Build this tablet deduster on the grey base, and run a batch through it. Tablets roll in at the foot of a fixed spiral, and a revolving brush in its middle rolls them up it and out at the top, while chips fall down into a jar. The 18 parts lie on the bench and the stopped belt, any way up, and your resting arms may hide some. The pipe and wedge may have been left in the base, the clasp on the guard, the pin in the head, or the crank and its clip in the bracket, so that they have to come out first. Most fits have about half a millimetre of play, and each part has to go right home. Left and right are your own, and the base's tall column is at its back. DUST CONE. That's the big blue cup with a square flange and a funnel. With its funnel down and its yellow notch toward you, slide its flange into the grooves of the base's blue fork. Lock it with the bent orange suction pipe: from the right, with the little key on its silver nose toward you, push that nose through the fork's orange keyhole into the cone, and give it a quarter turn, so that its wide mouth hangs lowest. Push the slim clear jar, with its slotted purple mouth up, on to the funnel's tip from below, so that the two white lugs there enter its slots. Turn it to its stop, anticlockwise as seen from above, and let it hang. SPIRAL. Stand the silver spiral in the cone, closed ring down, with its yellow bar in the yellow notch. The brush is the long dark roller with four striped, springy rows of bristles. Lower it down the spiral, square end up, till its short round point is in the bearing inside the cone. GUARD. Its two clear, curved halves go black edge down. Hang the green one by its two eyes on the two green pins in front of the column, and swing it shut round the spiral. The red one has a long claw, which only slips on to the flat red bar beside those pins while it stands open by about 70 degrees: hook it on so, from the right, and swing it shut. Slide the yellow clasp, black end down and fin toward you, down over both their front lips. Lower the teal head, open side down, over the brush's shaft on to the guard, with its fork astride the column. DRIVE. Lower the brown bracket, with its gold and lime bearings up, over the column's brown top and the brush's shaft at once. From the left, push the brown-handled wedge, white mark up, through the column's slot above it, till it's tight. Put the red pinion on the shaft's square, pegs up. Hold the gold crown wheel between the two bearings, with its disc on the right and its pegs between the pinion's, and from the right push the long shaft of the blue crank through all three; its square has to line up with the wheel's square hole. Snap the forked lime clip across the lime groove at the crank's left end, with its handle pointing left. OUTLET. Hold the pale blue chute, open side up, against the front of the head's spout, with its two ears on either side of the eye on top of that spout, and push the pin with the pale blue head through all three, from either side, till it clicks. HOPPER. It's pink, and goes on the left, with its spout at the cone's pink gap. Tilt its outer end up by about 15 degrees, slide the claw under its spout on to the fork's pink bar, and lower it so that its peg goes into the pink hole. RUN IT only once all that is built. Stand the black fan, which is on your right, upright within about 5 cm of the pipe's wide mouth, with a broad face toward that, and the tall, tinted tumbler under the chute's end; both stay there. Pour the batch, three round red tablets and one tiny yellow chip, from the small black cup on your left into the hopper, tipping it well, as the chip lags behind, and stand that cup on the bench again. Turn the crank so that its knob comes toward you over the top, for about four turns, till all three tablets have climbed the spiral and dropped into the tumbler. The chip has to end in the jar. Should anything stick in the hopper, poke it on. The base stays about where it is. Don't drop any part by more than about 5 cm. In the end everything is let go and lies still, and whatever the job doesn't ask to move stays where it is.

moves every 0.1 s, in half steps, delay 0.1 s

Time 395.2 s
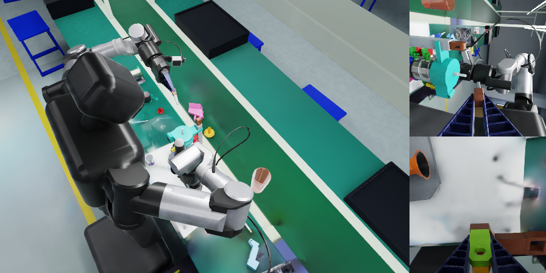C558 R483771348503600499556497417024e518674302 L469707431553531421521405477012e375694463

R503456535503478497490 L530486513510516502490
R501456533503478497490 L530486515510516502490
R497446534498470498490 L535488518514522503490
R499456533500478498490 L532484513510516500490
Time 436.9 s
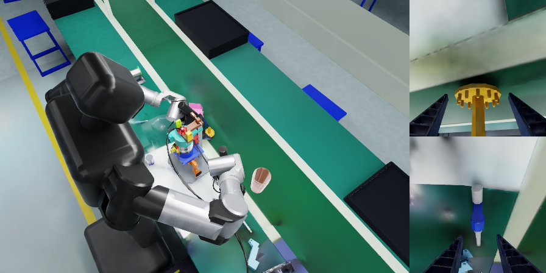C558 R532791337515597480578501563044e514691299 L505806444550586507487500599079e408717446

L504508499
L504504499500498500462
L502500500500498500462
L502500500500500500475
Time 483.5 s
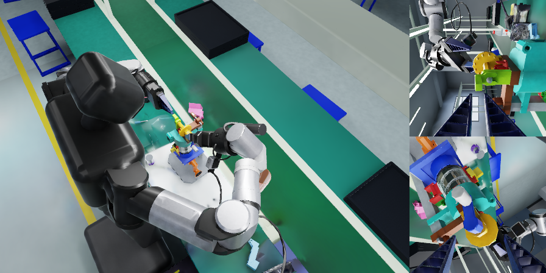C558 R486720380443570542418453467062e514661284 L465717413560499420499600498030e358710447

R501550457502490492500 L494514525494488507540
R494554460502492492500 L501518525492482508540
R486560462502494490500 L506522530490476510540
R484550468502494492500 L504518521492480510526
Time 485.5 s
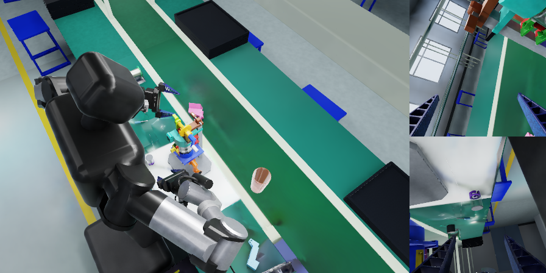C558 R450773368452569554418486444062e509687280 L469738439598512482481587455102e340707431

R456542531508494493500 L505524524489476512500
R463534531507494495500 L502520517492480510500
R472528543505496495500 L503518515492482508500
R474530554504494493500 L504520519490480510500
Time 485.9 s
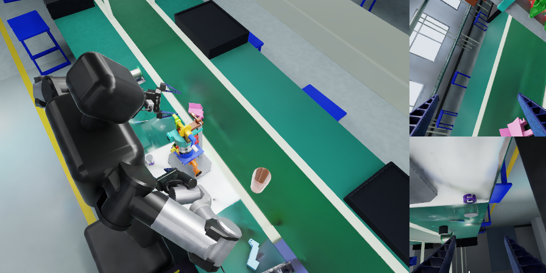C558 R443780376453569554420493440062e506699285 L470743444598519497482582446102e339706432

R475524558505494495500 L504518517490482510500
R477524556503494495500 L504516517492482508500
R481524557502494492500 L504518517492482508500
R482520555501496494500 L505516513490484508500
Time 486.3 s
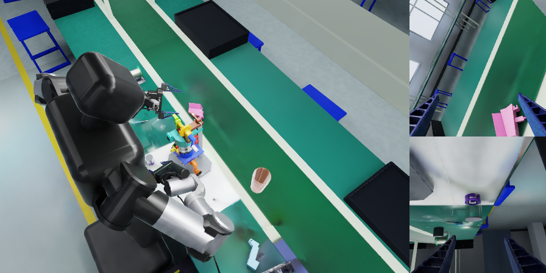C558 R438785388453570554423498436062e502709292 L471747449596526510485578439102e341706434

R488516538501498496500 L504510509493488505500
R490518528 L504508509495490505500
R489520522 L504510509495490505500e510496519
R488518518 L505508507497492503500
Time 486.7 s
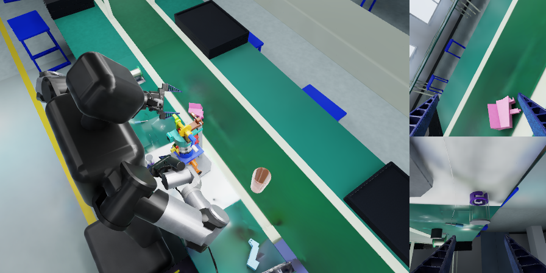C558 R436788393454571554423499436062e500714298 L471749451594530516487575435102e342705437

R491516512500498498500 L503506505497494503500
R492512510 L503504505497494503500
R494510509 L503502503
R494508509 L502504502498496502500
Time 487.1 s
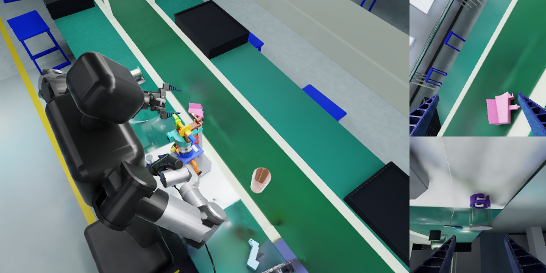C558 R434790395454571553424499435062e498716301 L471750452593532519489573433102e344705439

R494508507 L499504504
R492508507 L502502502498496502500
R494508507 L502504502
R495506505
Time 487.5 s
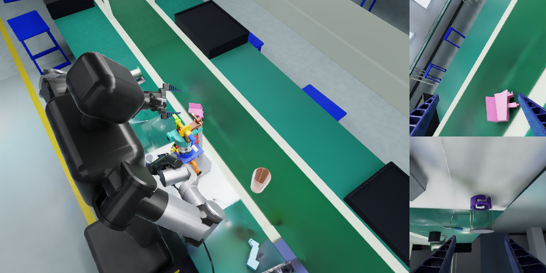C558 R433792397454571553424499435062e497717302 L471751453592533521490572432102e344706439

R498502502
hold
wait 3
R490512508
R482520515500502500500
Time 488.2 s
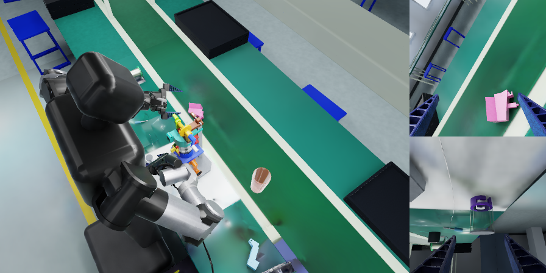C558 R433793397454571554424500435062e496719303 L472751453592533521489572432102e345706439

R482522515
R487518513500504500500
R491514512
R492512508
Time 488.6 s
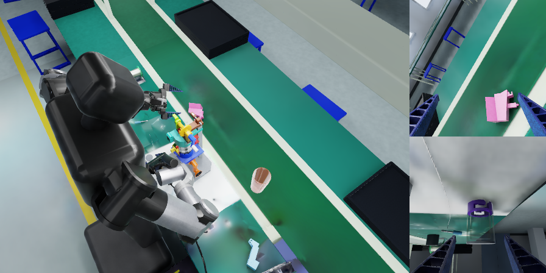C558 R429796400455571554423500436062e492722305 L472751453592533521489572432102e345706439

R496510507
R495508505
R495508505500502500500
R495508505
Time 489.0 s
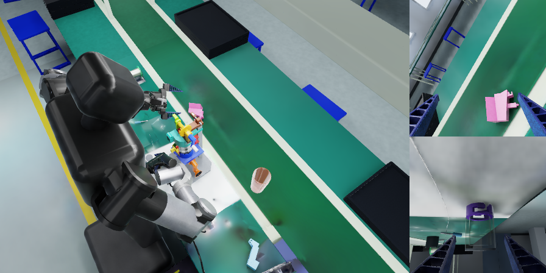C558 R428798401455571555423500437062e491724306 L472751453592533521489572432102e345706439

R494508507
R497504505500502500460
R500500502500502500460
R502500500500502502474
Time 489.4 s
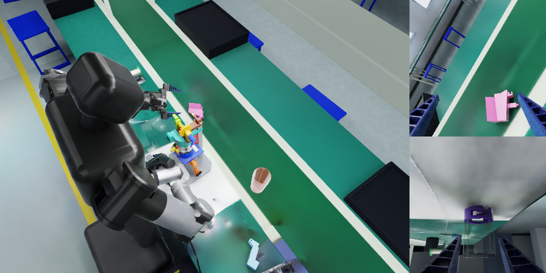C558 R427799402456571555422500437037e489725306 L472751453592533521489572432102e345706439

R502498502500500502486
R502500500500500500486
R502500500500500498486
hold
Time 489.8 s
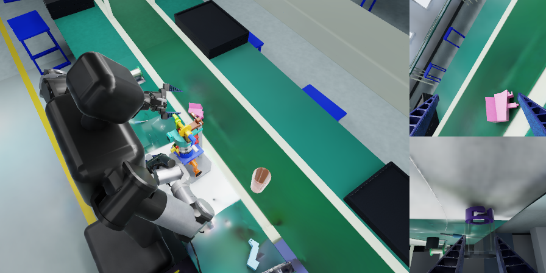C558 R427799402456571555422500437037e489725306 L472751453592533521489572432102e345706439

hold
hold
hold
R502476500 L501496506487490505460
R502454500 L501494513474482509460
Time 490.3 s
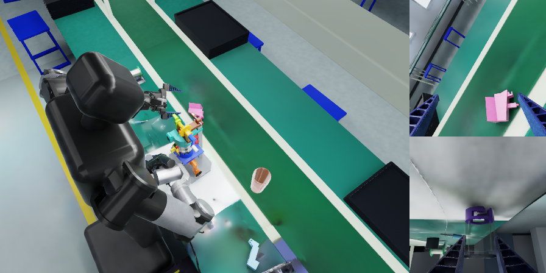C558 R428796402456571555422500438037e490724305 L471751454590538524491567426080e346704442

R501436494502500502490 L506484510474484507472
R500432484 L504488509476486507491
R500444482 L503490507480488506500
R500446473505500503490 L503490507483488504500
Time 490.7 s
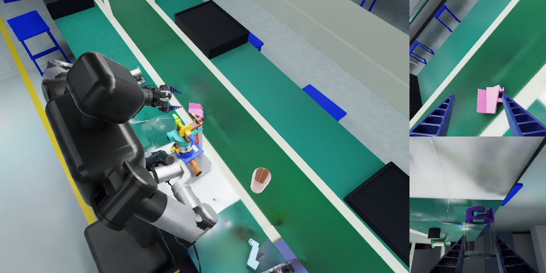C558 R428784399455570556422499438037e493720299 L472750456585547526497553415062e350700448

R505446460507500506490 L504490509481488504500
R507450457507500508490 L504488511481488504500
R502442480509498506490 L504488511482488506500
R502432498512498503490 L504488511480486506500
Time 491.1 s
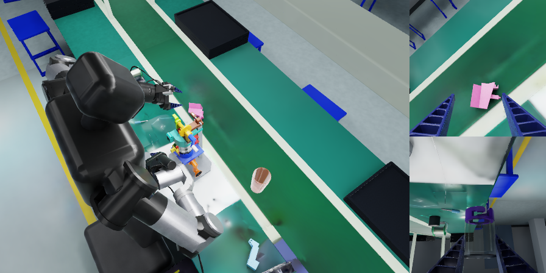C558 R429772393452565559422499437037e496716292 L472749458580554526503539408062e353697453

R503430507512498503490 L504486511481486504500
R502434509512498503490 L502488511483488504500
R503430515512498501490 L502490509483488504500
R502426517512498503490 L504490511480488506500
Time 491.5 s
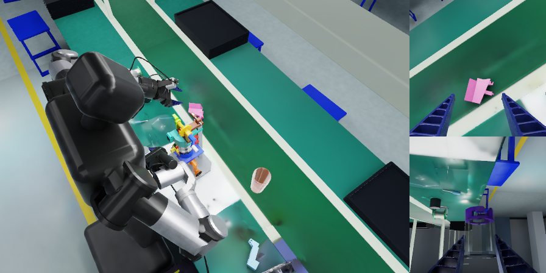C558 R430758395450559564423503436037e499712290 L472748459575561524510525404062e357695456

R502456509508498502490 L502492509489492504500
R504458509508498500490 L503490513491490502500
R503442513510496500490 L500494508483488504500
R502426517514496501490 L503490515480486506500
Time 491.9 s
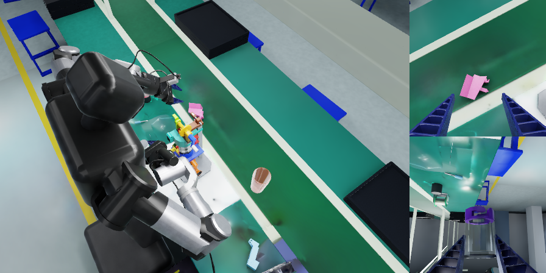C558 R430749397448555566424506435037e502709290 L472747460572565523516517403062e359693458

R502456509508498502490 L501492513491492504500
R502458509508500502490 L502490511491492502500
R503442513510498502490 L498492508483488504500
R504426517512498501490 L502488511480486506500
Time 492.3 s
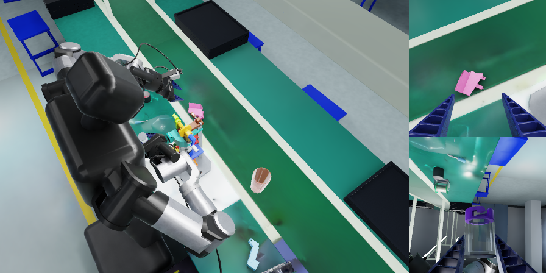C558 R430738399446549569425508435037e504706292 L472746462568570520522506403062e362690461

R504456511508498500490 L502490509489492504500
R502456509508498500490 L501488506489494504500
R504444511510498500490 L497488503482490506500
R503428515514498501490 L500480508482488506500
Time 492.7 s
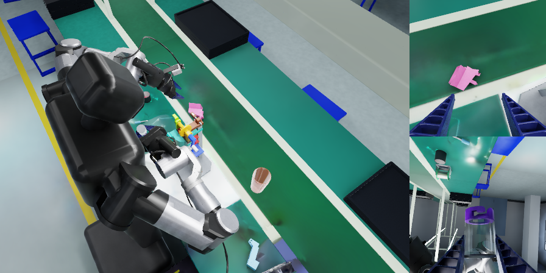C558 R431725402445543571425513435037e507702294 L472744462563576515529494405062e365687463

R502458511508498502490 L501486506489492504500
R504456509508498502490 L501484504489492504500
R508442512510498500490 L498482498482490506500
R505432515513498499490 L502476500480490506500
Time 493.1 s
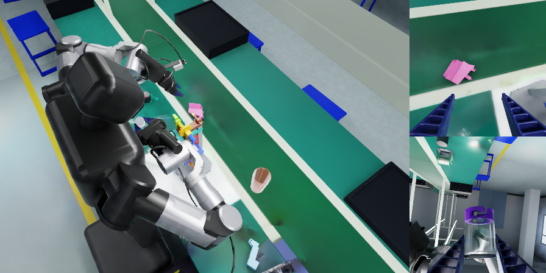C558 R432715404443538573426516434037e510699296 L472741462560579511535486407062e367685464

R507432514513496497490e512480513 L499472496478488507500
R510430512515496497490 L497466493476488509500
R508448510513498497490 L501472496482492506500
R511454505512496492490 L499466494480490506500
